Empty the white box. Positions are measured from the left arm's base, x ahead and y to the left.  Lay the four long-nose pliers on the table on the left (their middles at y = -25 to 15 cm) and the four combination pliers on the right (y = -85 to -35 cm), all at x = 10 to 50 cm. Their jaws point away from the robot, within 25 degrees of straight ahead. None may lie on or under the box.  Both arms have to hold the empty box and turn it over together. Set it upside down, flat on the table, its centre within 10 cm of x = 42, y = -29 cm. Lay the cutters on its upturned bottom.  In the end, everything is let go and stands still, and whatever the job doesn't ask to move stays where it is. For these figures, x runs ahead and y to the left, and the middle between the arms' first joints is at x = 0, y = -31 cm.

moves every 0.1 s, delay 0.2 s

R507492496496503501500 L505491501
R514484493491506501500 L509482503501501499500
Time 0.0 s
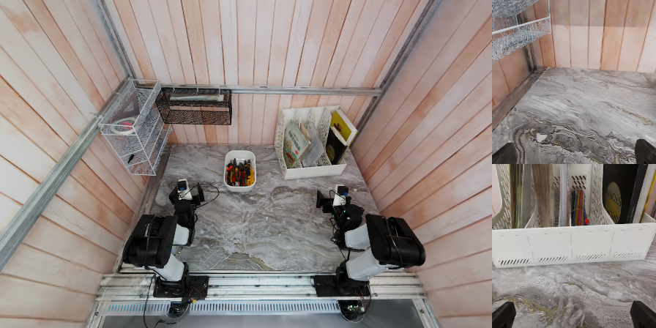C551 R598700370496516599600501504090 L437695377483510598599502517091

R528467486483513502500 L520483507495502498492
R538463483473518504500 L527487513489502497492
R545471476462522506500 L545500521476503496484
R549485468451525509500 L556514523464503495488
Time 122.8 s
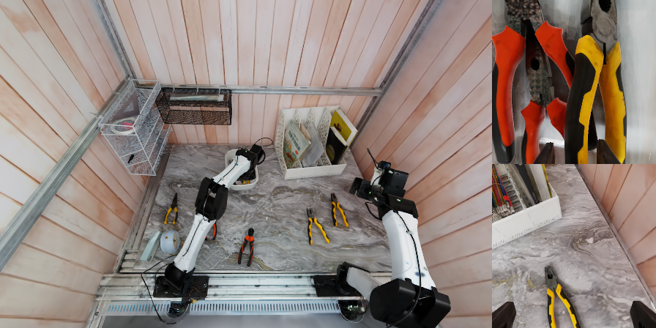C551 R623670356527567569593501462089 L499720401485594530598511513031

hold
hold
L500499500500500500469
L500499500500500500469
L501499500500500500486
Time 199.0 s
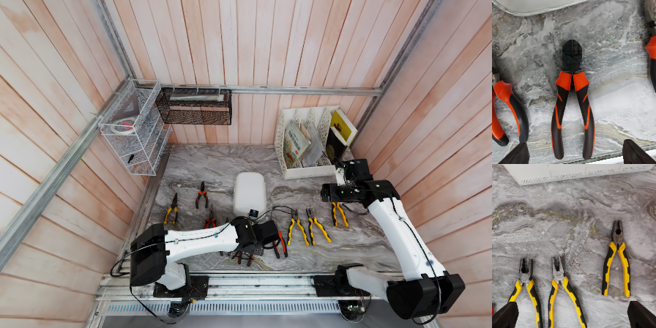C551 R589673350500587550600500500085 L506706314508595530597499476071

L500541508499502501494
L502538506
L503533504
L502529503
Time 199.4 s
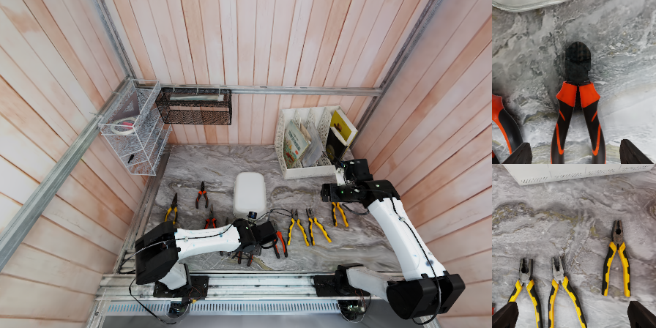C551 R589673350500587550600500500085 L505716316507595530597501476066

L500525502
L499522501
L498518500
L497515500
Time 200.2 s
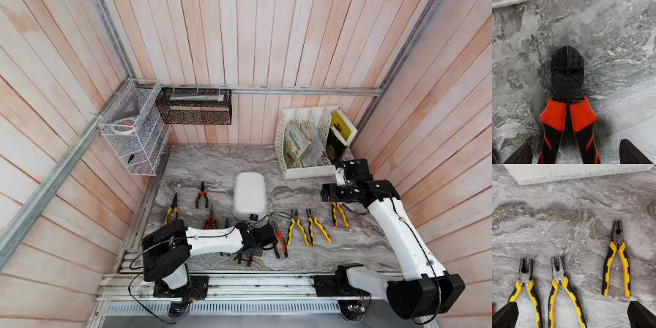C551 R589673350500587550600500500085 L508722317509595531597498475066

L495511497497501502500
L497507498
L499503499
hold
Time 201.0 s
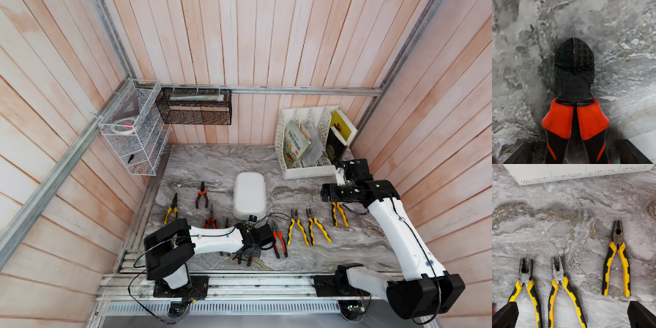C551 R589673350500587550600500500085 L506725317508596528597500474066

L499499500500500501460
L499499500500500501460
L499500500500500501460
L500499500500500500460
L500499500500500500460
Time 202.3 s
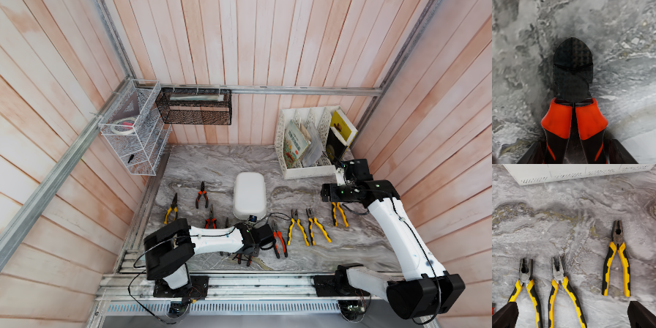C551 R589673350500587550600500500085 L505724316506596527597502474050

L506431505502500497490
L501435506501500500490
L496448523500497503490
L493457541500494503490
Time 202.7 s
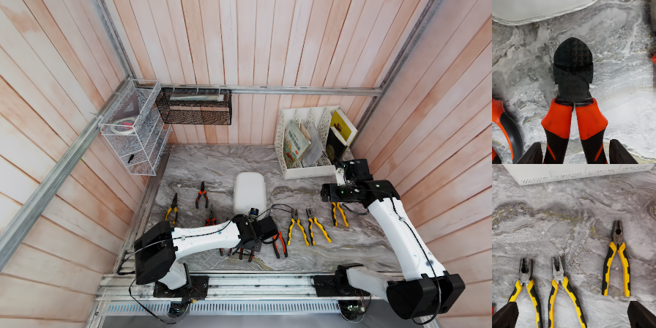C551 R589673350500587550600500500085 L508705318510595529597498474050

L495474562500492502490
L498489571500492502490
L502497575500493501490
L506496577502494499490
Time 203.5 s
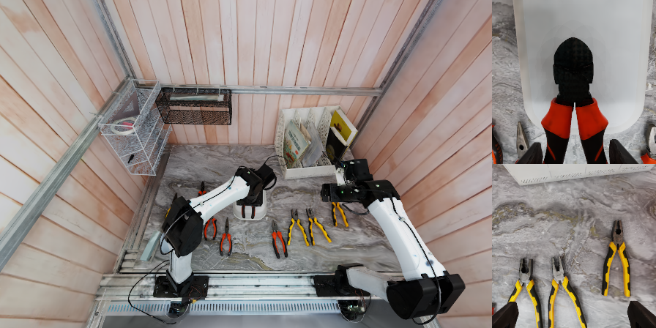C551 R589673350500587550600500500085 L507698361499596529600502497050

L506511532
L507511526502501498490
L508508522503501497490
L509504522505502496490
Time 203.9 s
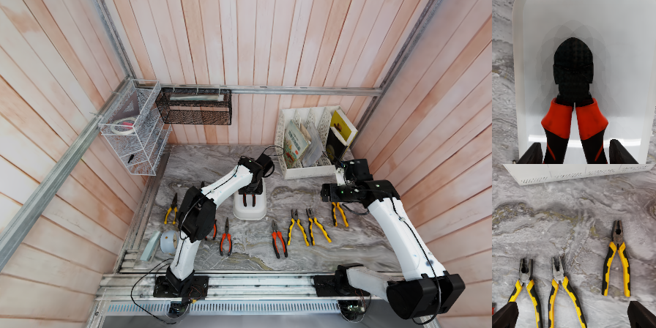C551 R589673350500587550600500500085 L507704371496596527600504500050

L510501520506501495490
L510499518506501495490
L510498514505501496490
L509499511504501497490
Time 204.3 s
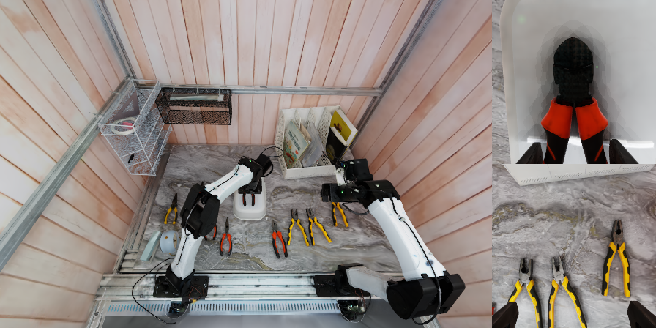C551 R589673350500587550600500500085 L507707374497596527600503499050

L507498510504500497490
L507496509504500497490
L507496509504500497490
L507496509504500497490
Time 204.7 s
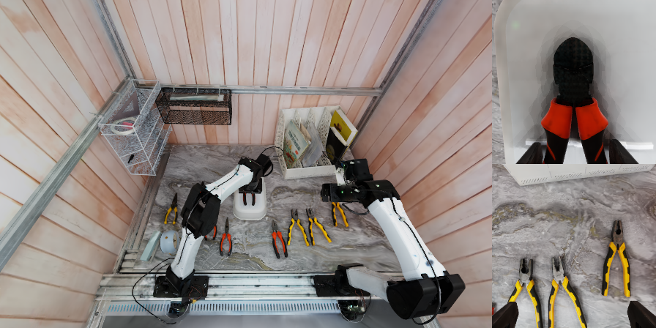C551 R589673350500587550600500500085 L508708375498596527600503499050

L507496509504500497490
L506496508503500497490
L505496506503500498490
L503496504
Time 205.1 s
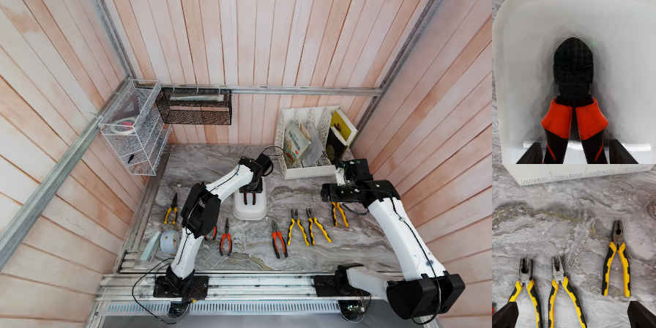C551 R589673350500587550600500500085 L509708376499596529600501499050

L502496503
L501497502
L501497501
L500498500
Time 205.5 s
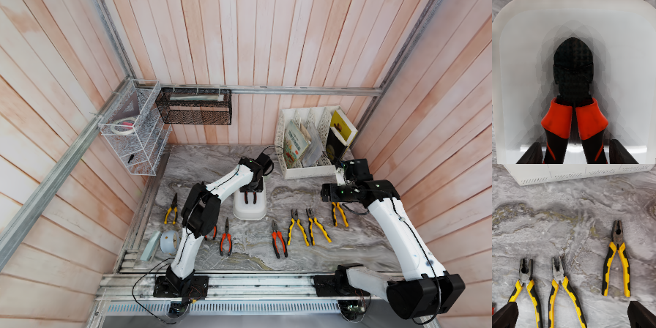C551 R589673350500587550600500500085 L510708377500595530600500499050

hold
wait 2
L500499499500500500516
L500499499500500500516
L500499499500500500515
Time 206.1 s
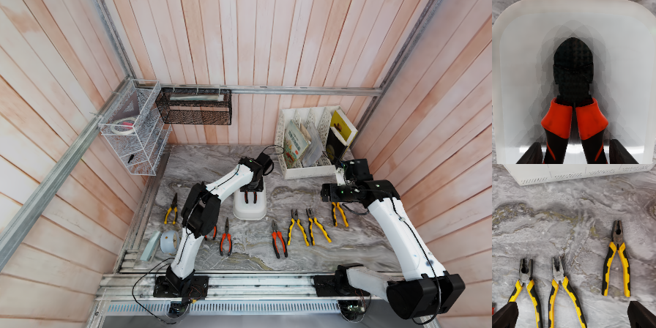C551 R589673350500587550600500500085 L510707377500595531600500499051

L499499498
L498487494
L498475491
L486460481500502501500
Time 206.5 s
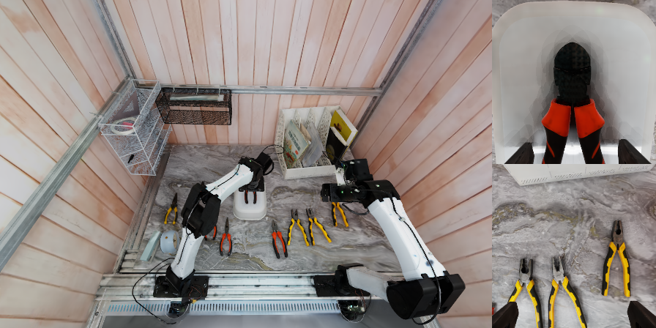C551 R589673350500587550600500500085 L510707378501595531600499499064

L472452471501503501500
L449450459502506501500
L434456452503508502500
L426465453503509503500
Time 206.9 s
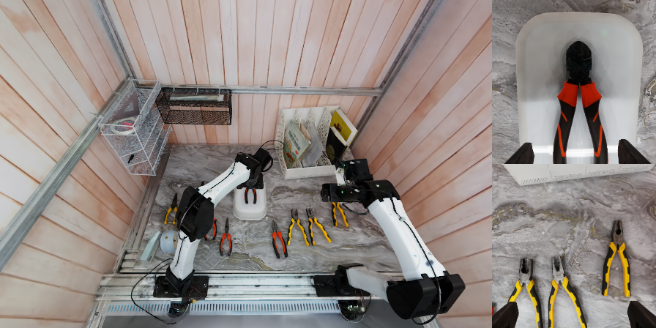C551 R589673350500587550600500500085 L505692372504594535600497496064

L429469456503511502500
L442476461502512502500
L451483464500512502500
L466493471498511502500
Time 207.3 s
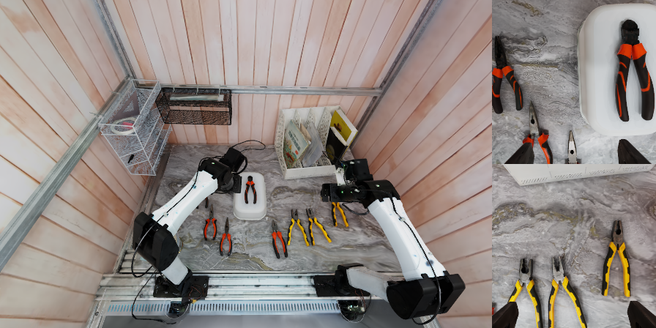C551 R589673350500587550600500500085 L480677360506590543600498491064

L476501476496510502500
L489507483494508502500
L497511488494506502500
L501512491494504501500
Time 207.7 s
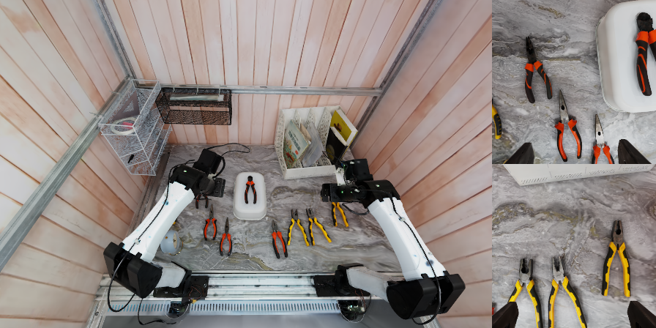C551 R589673350500587550600500500085 L470671355508589546599499484064

L501511492495503500500
L502511493495502500500
L501511493495502500500
L501509494496502500500
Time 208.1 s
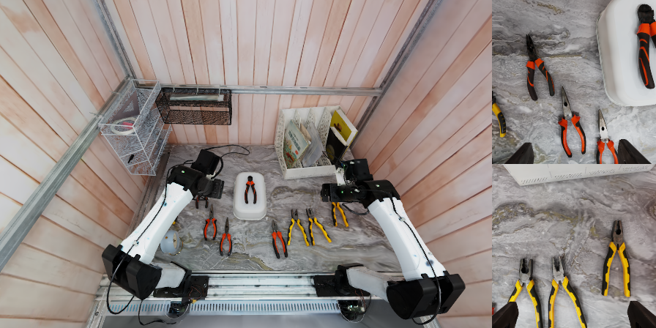C551 R589673350500587550600500500085 L470672354508589544598500482064

L501506496
L501503498
hold
hold
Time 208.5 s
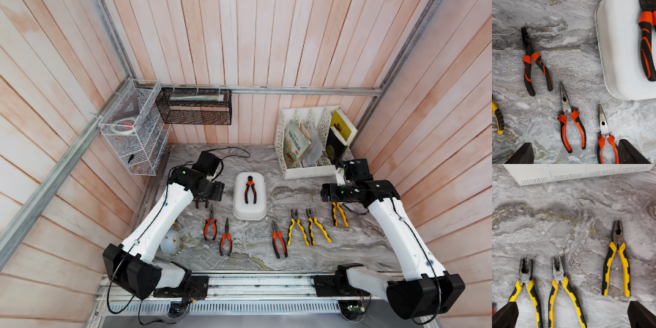C551 R589673350500587550600500500085 L470674352509591541598500480064

hold
R498512495497499500500
R496524490494497500500
R493549479488495499493
R491569471483492498493
R488576468481490498491
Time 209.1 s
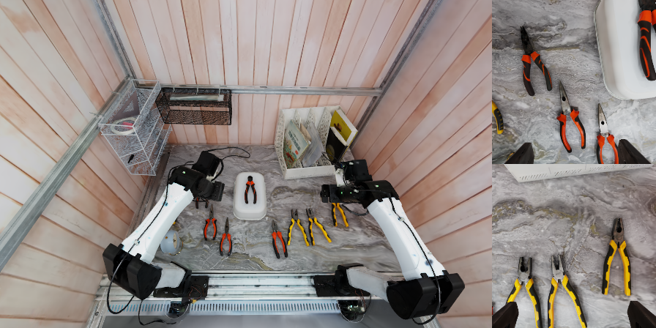C551 R589678348500589545600500500083 L470674352509591541598499480064

R487573471482488499495
R488565481486490500495
R490560487490492500500
R492549494496494500500
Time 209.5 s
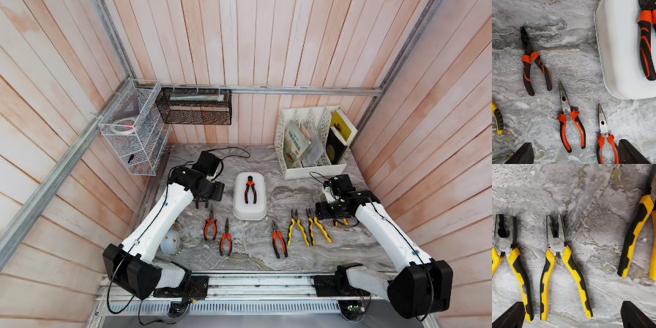C551 R586702338498597524600499509073 L470674352509591541598499480064

R494541498500496501500
R495533500502497501500
R496530501502497501500
R496524500
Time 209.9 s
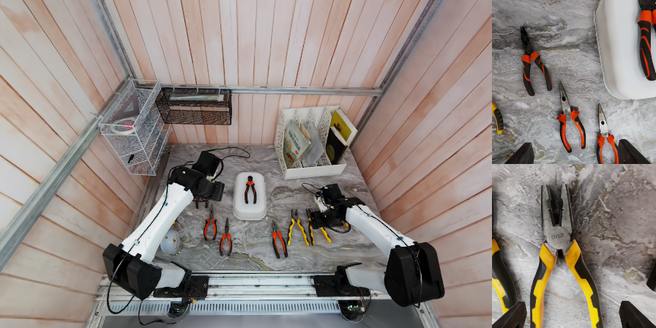C551 R584715336498598520599500511072 L470674352509591541598499480064

R497520499
R497515498
R498513496
R499511494498498500500
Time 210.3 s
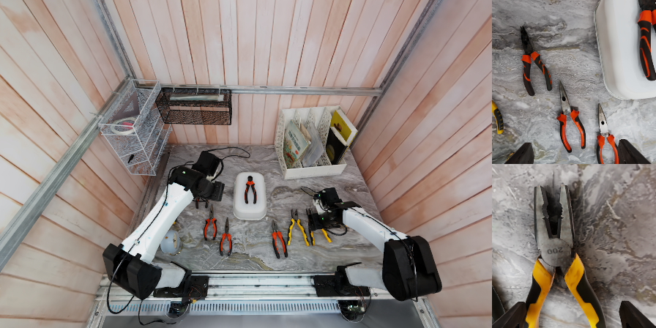C551 R584720338497597522599500512072 L470674352509591541598499480064

R500510492497498499500
R500510491497498499500
R500509490497498499500
R500509490497498499500
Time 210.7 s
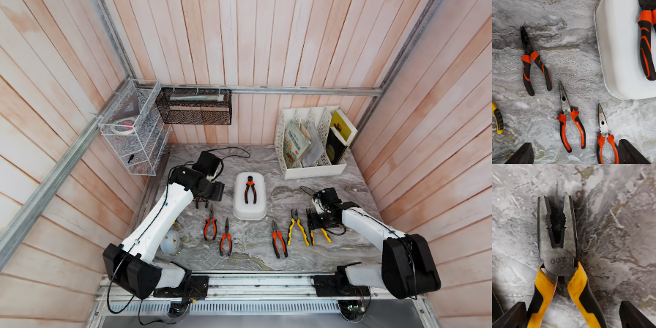C551 R583720339496597523599501512072 L470674352509591541598499480064

R501508491497498499500
R501505493497499499500
R502503495
R502502496
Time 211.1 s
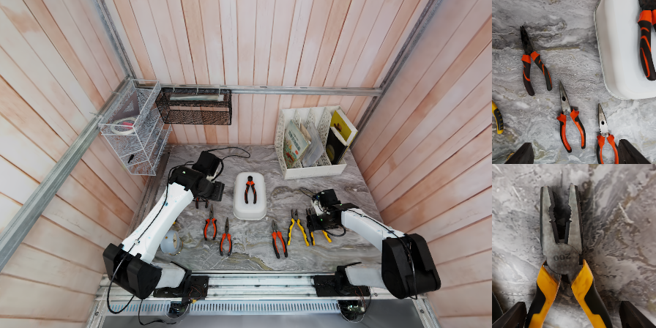C551 R583722338495597522599502514072 L470674352509591541598499480064

R502501497
R502501498
R502501498499500499460
R502501498499500499460
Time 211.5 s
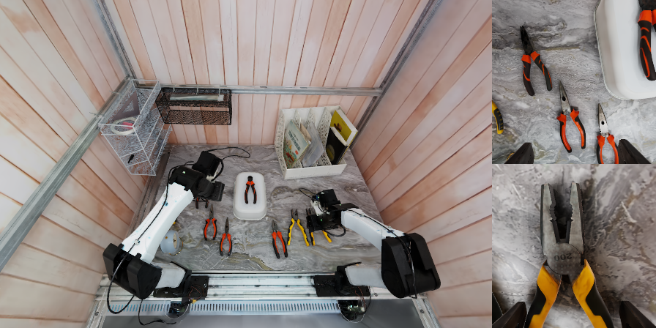C551 R583722338495597522599502514072 L470674352509591541598499480064

R502501499500500499460
R502501499500501499460
R502501499500501499460
R502501499500501499460
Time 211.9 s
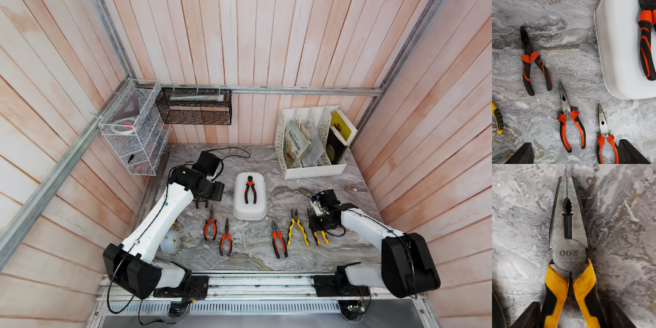C551 R583722337495598521599502515050 L470674352509591541598499480064

R502501499
R502501499
R502501499
R502501499
R502501499
R502501499
R502501499
R502501499
R503496499500504499490
R504492499500507499490
R505493499500513499490
R506495500500519499490
R504496502501517500490
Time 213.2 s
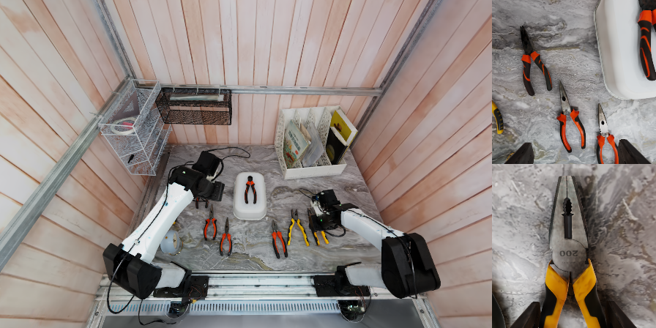C551 R583722337497598521599501511050 L470674352509591541598499480064

R504497503501513500490
R503498503501509500490
R502500504502506500490
R502500504502505500516
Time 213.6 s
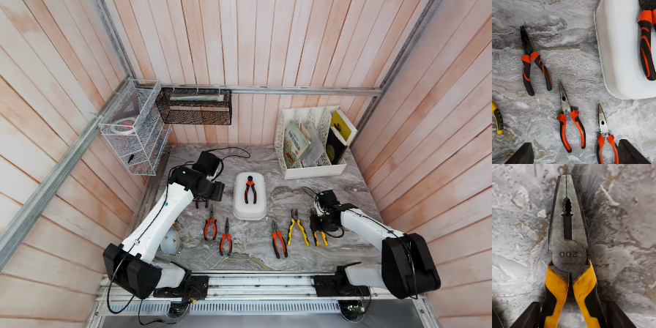C551 R584723336499598520600501500050 L470674352509591541598499480064

R502500504502504500516
R502499503501504500514
R497496506502503502500
R496484505503502502500
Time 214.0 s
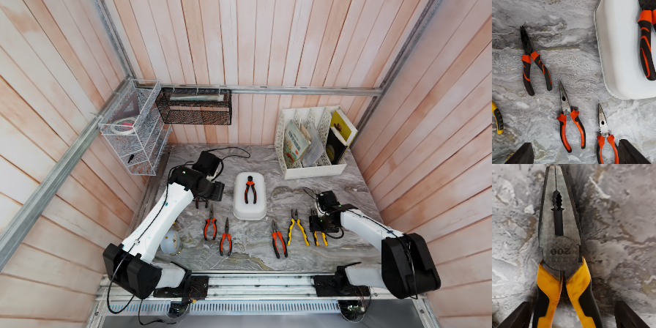C551 R585723335502598519600499498064 L470674352509591541598499480064

R496473503503502502500
R498454506505501503500
R496438513508501503500
R498424524514500504500
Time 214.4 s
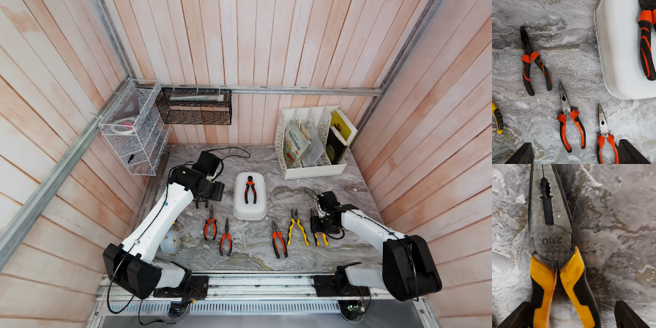C551 R586720333503598518600497496064 L470674352509591541598499480064

R501419528516499503500
R503419530517498503500
R504420530518497503500
R502429527517496502500
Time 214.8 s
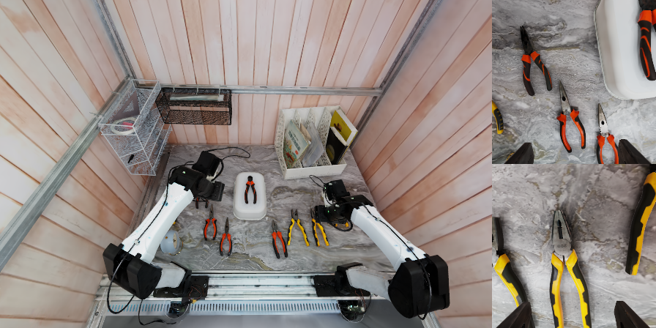C551 R587698341503595531600499495064 L470674352509591541598499480064

R501436523515495502500
R499449518513495502500
R499459516511496503500
R496472511508497503500
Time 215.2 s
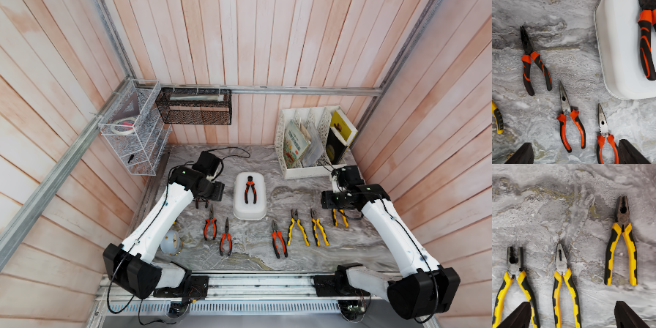C551 R589680348503590544600498497064 L470674352509591541598499480064

R495479509507497503500
R494482509506497504500
R494483510506498504500
R493483510507498504500
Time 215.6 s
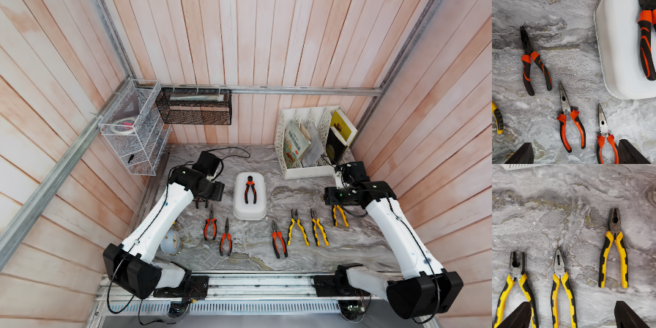C551 R590678348503589545600497498064 L470674352509591541598499480064

R493482511507498504500
R494484509507498504500
R495488507505498503500
R496494505504499502500
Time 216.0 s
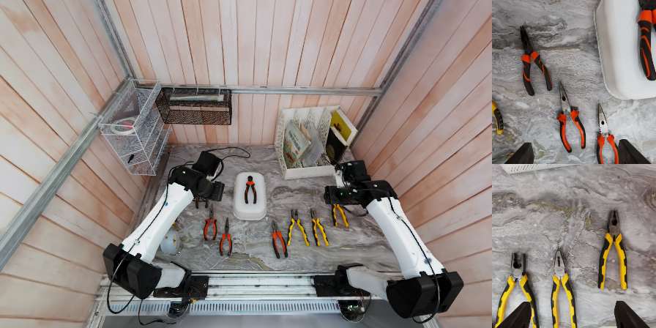C551 R590675349502588547600498498064 L470674352509591541598499480064

R498496503
R499497501
hold
hold
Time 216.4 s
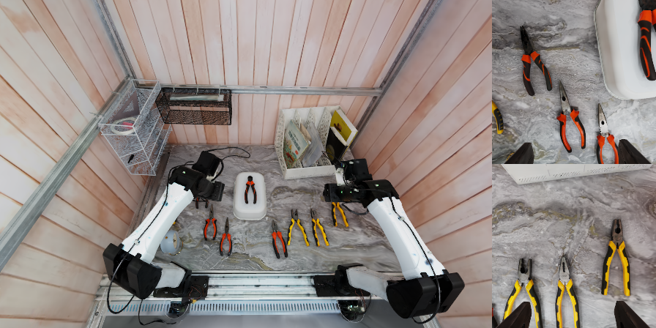C551 R589674351500587550600500499064 L470674352509591541598499480064

hold
hold
hold
hold
